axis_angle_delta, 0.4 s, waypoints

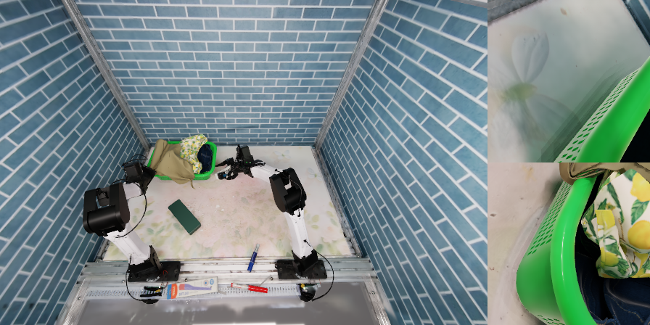R 448 63 115, 17 87 -46, 58 29 76, 55. L 463 444 92, 81 19 -55, 55 -57 61, 19. Camera -142 -50 879, 65 -2 -76, -2 -100 1

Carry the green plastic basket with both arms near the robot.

right position: -1.0 2.2 -0.8; rotation: 0.07 -0.70 0.71 2.6; gripper: 5.5
left gripper: 0.0
